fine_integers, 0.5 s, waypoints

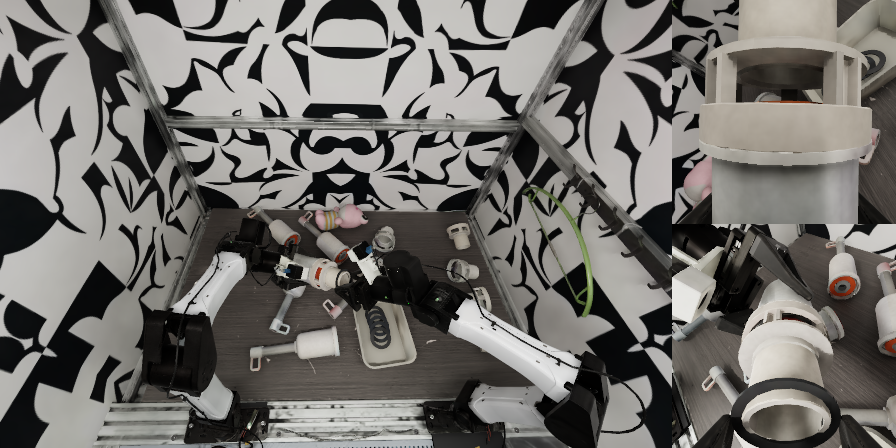R 263 1 254, 45 72 -54, 72 -64 -25, 63. L 337 107 205, 9 -88 -47, -77 24 -59, 71. Camera -91 66 900, 65 -5 -76, -3 -100 4
26348,94,25373,-21867,-8098,-10119,6335,33688,10661,20493,10889,-21493,13550,7072

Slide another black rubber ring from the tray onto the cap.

27693,1785,24935,-20870,-6402,-11231,5316,33666,10578,20853,10715,-21454,13682,5676
